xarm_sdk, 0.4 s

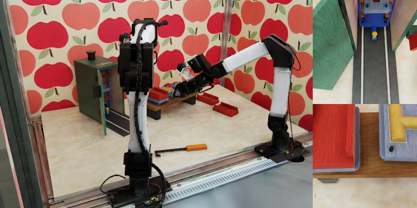R 398 -74 142, 74 26 -62, 33 -94 0, 84. L 377 192 295, 66 24 -71, 34 -94 -1, 79. Camera -699 577 632, 83 -40 -40, -43 -90 0
right.set_servo_cartesian([398.3, -73.9, 142.5, 179.6, -52.0, 19.8])
right.set_gripper_position(764)
left.set_servo_cartesian([376.9, 192.1, 294.9, -179.4, -44.7, 19.2])
left.set_gripper_position(719)

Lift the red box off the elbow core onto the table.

right.set_servo_cartesian([411.2, -33.3, 166.9, 179.6, -54.5, 19.9])
right.set_gripper_position(774)
left.set_servo_cartesian([377.0, 192.2, 294.9, -179.3, -44.7, 19.2])
left.set_gripper_position(718)
